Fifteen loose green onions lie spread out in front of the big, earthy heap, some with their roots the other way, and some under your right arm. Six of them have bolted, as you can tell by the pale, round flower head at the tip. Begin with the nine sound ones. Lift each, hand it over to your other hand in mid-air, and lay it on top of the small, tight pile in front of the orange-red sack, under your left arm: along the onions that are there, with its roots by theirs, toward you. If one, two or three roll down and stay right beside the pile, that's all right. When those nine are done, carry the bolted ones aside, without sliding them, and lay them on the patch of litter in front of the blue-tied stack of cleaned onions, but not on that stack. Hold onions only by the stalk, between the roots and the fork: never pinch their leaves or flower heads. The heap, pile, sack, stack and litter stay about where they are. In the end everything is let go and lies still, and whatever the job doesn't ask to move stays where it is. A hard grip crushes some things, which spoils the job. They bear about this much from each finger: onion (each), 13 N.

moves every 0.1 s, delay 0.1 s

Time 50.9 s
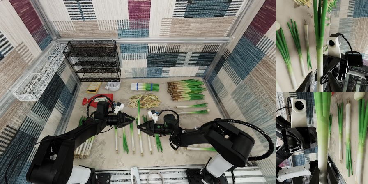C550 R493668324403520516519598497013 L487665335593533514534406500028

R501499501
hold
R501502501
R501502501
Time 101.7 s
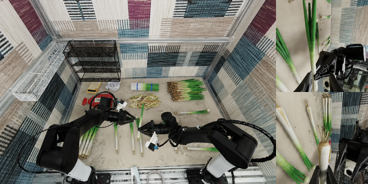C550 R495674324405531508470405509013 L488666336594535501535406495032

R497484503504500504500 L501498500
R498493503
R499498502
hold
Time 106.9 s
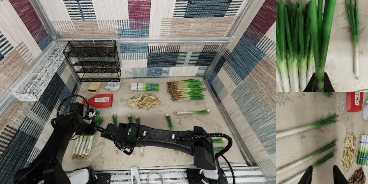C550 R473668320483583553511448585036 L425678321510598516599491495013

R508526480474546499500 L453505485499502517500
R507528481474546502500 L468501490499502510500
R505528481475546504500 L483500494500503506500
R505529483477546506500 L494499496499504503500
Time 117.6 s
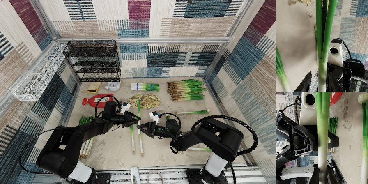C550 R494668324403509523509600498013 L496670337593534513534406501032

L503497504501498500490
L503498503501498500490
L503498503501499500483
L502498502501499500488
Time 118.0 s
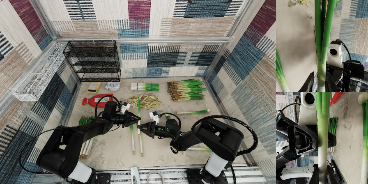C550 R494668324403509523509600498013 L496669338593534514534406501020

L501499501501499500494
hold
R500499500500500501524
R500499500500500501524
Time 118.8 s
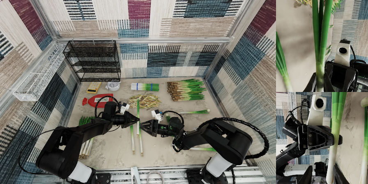C550 R499663325403509522510599503036 L493671337591538515538407503013

R561529468499464465500 L435490480503506536500
R562538460497459460500 L426502470500507544500
R572542453498455456500 L419519458495507549500
R587536448501451454500 L416526452493507552500
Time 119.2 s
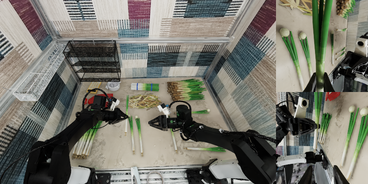C550 R511663326405529507530594516036 L475666338575563521565424497013

R600529444506447453500 L414523453494507553500
R611524438509442451500 L414517457496507553500
R620521431513437449500 L412512463498506553500
R626517425515433448500 L411512465499506553500
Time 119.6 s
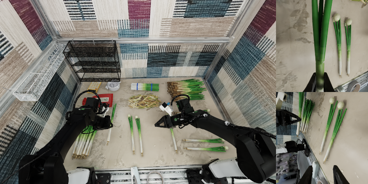C550 R523670327416554496550580532036 L450674328536592517593465496013

R629515422518431449500 L415514466497505550500
R626514422518430452500 L421513467496504547500
R618516425519433458500 L433508474497503535500
R604517434520439465500 L442503480498502525500
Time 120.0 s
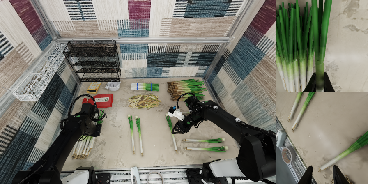C550 R551674319450586487555543572036 L428679320492598517599509492013

R587523444519447473500 L460498489500502515500
R573528454516454479500 L478496494500503509500
R559526464511464486500 L492496496499504505500
R547524472507471491500 L495497495498503503500
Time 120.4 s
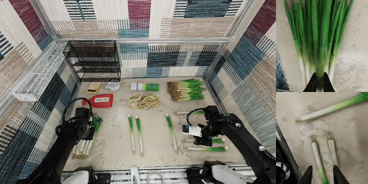C550 R578679307480598501523504597036 L416680318478596518597524492013

R526517478500479495500 L496497494498501502500
R509513481495485498500 L497498494
R498509482492490500500 L497498494
R496508481491495501500 L498498494
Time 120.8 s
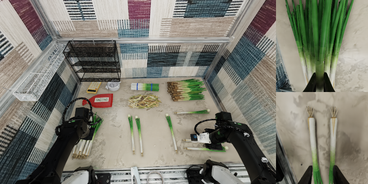C550 R588682306488599508506492600036 L416680318477595518596525490013

R495508479490498502500 L499499495
R495508479490499502500 L500500497
R495507480490500502500
R496505483491500502500
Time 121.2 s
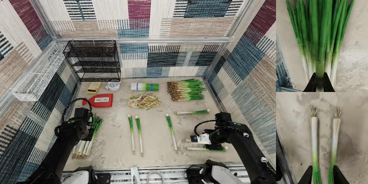C550 R588683305488599506503494600036 L415680316476596517596526490013

R497503489494500501500
R498502493497501501500
R499501497
hold
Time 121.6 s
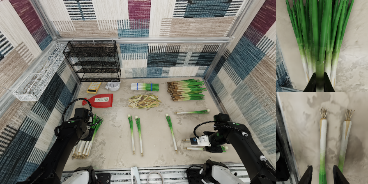C550 R587684301486599500502500600036 L415680316476596517596526490013

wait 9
L499503501
L499506501
L498511501
L498517500
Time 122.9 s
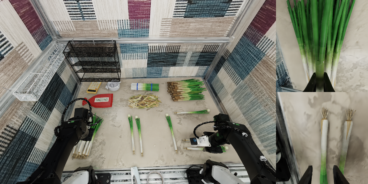C550 R587684301486599500502501600036 L415680317476595517596526491013

L498520498
L499520498
L499516499
L500513500
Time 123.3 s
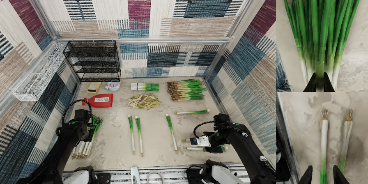C550 R587684301486599500502500600036 L414683317475595517596526491013

L501510499
L501509499
L502508498
L502508496
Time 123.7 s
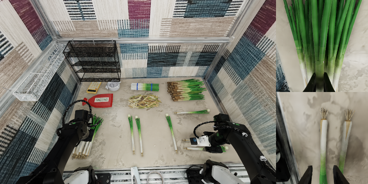C550 R587684301486599500502500600036 L414684318475595518596527491013

R501502500 L502508496
R501504501 L502508496
R502509501 L502506496499501499508
R502513501 L502503498499501500508
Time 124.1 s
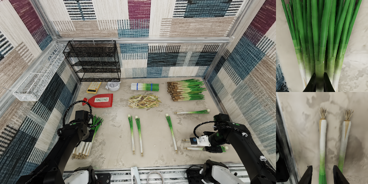C550 R587684302486599501502499600036 L414686317475595518596527491014

R503519501 L501502498499501500506
R503522503
R502523503 L502492500
R501523504 L503483500
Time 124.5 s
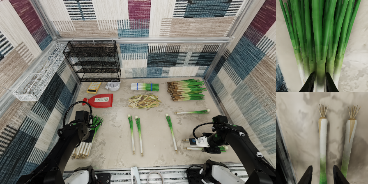C550 R587690301486599500504501600036 L414686317476595517596526490021

R501520504 L500474492
R500518503 L496464486
R500514503 L490467475
R500511503 L484475466
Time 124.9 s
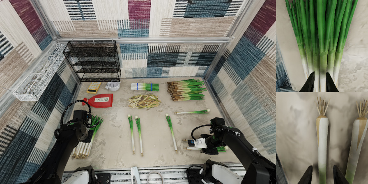C550 R588696302486599500504500600036 L413680314475595518596527490021

R500508502 L484484465
R500505500 L488489467497503499500
R499504499 L496495478497504498500
R499503498 L502499487497505498500
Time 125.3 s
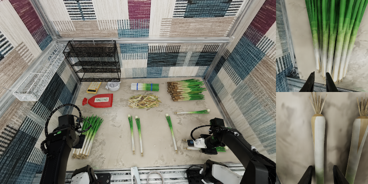C550 R588697303487599502504499600036 L406674305474595518596528494021

R499503497 L505501494497504498500
R499503497 L505501496498503499500
R499502497 L504501496
R499501498 L503501497
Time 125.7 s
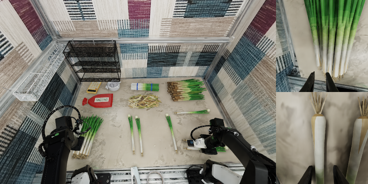C550 R588698303486599501504499600036 L406674304475595518596527491021

R499501499 L502500497
R499501498 L502499498
R499501498
R499501498
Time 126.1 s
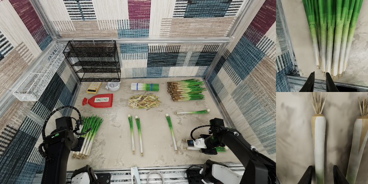C550 R588698303486599501504499600036 L407675303475595517596526490021

R499501498
R499501499
R499501498
R499501498
R499501498
R499501497498500500486
R499502496498500500486
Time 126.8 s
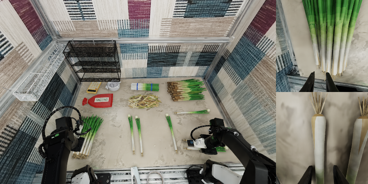C550 R588698302486599501504499600033 L407674303475595517596526490021

R500502496499500500481
R500502497499500500488
R501490496499500500494
R502479497
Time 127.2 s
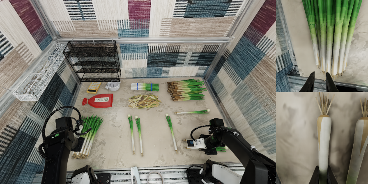C550 R588698302486599501504500600013 L407674303475595517596526490021

R499460500
R497444507502499500500
R481446522506500500500
R463456531507500500500
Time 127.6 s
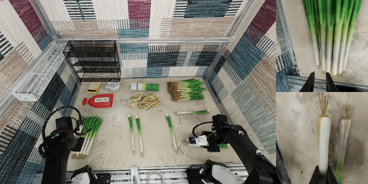C550 R587687305487599504502496600013 L407674303475595517596526490021

R448475539508502501500
R446487549511506501500
R448494560514510500500
R448493570519511500500
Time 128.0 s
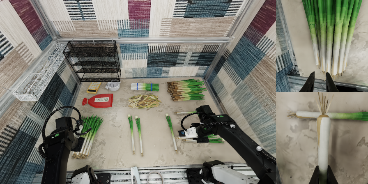C550 R570681315485599507493491599013 L407674303475595517596526490021

R446489578523511500500
R444487581525510501500
R443486582525509502500
R442485581525508502500
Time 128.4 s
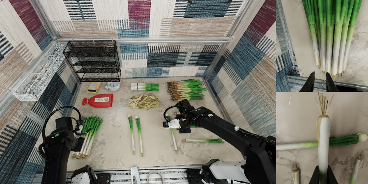C550 R553683332488597520495479598013 L407674303475595517596526490021

R441484581525507503500
R440483580525506503500
R440483580525505503500
R440483579525505503500
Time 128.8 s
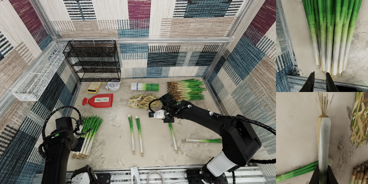C550 R534684352488593536496463593013 L407674303475595517596526490021

R441483579524505503500
R443484580524504503500
R449485580521504503500
R455486578519504503500
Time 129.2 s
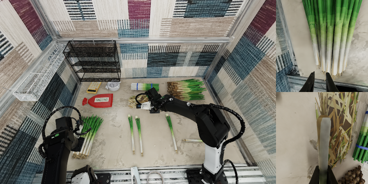C550 R516685373488585550497449586013 L407674303475595517596526490021

R462487571514503502500
R468488564511503501500
R477490552507502500500
R485493542505502499500
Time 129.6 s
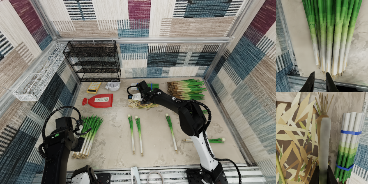C550 R502684394485579560500440580013 L407674303475595517596526490021

R497500526503502498500
R503505514502502497500
R507511508502502497500
R506513510503503498500
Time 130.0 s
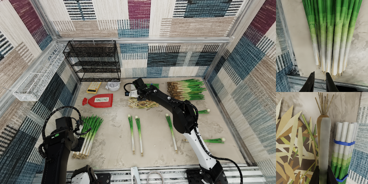C550 R497685399485579560499439579013 L407674303475595517596526490021

R506517511503503499500
R505519512504503499500
R504517512505503500500
R504513514506503501500
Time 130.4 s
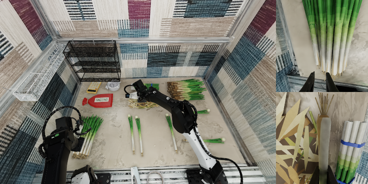C550 R498691398487580558498441581013 L407674303475595517596526490021

R503505515506503501500
R502500516506503501500
R502497515506503501500
R502495515506503501500
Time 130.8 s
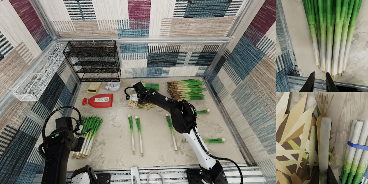C550 R498695398487581558497442581013 L407674303475595517596527490021

R502494515506503501500
R502494515506503501500
R502494514506502501500
R501493511505502501500
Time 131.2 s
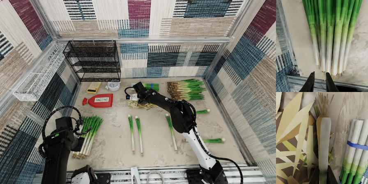C550 R499695399488580559498440580013 L407674303475595517596527490021

R499492507504501502500
R498494504
R498497501
R499498499
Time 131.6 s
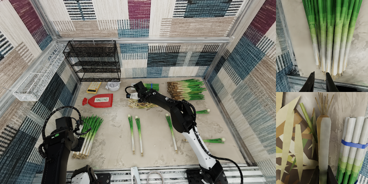C550 R499694402488577563500437578013 L407674303475595517596527490021

hold
hold
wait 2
R500499499499499500509
R500499499499499500509
